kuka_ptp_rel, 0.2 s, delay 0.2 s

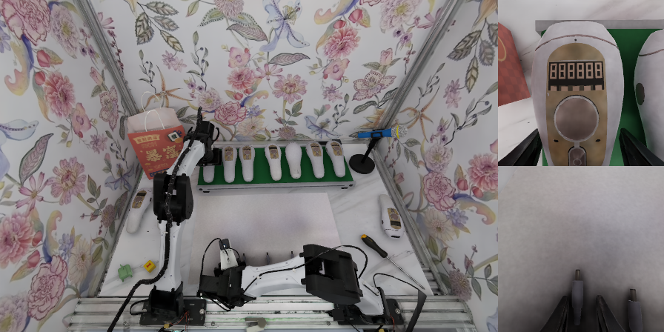R joints 86 126 83 -32 44 64, 150 133 17, 70 13 -70, 24 -97 6, 27. L joints -8 138 125 -54 -4 -8, 559 241 79, 40 2 -91, 3 -100 -1, 74. Camera -136 62 875, 64 1 -76, 0 -100 -1

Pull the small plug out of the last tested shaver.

R: PTP_REL {A1 -0.03, A2 0.00, A3 0.13, A4 -0.26, A5 -0.06, A6 -0.03}
R: GRIP(28.2)
L: PTP_REL {A1 0.01, A2 -0.42, A3 -0.21, A4 -0.24, A5 0.01, A6 0.02}
L: GRIP(74.4)
